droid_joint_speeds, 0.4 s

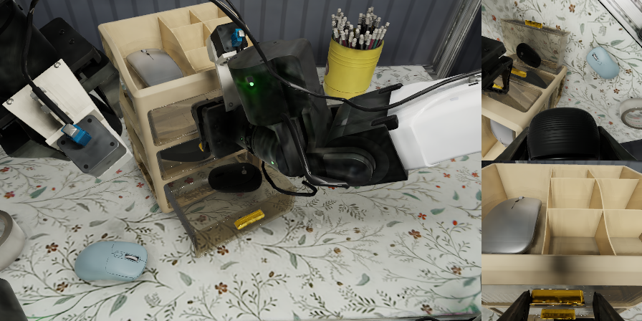R joints 65 86 51 13 35 12, 269 45 208, 84 45 -32, 47 -88 1, 59. L joints -48 64 86 -92 -5 93, 140 173 276, 29 -20 -93, -59 73 -34, 60. Camera -133 30 497, 71 -3 -70, -4 -100 1

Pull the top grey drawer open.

[0.00, -0.01, 0.00, 0.00, -0.01, 0.00, 0.48, -0.02, 0.00, -0.01, 0.00, -0.02, -0.02, 0.44]
